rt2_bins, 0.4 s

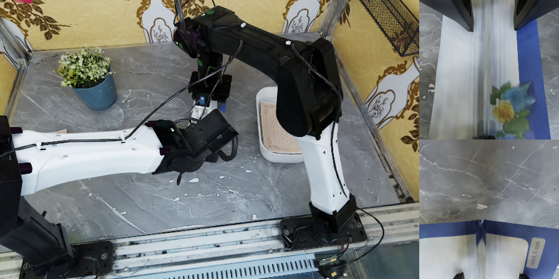R 342 -69 121, -2 -1 -100, -27 -96 1, 40. L 238 -34 122, 65 -17 -74, -28 -96 -2, 2. Camera -115 -13 702, 51 -6 -86, -12 -99 0

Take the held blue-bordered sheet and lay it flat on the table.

0 128 126 139 127 128 128 79 128 130 118 128 128 129 255
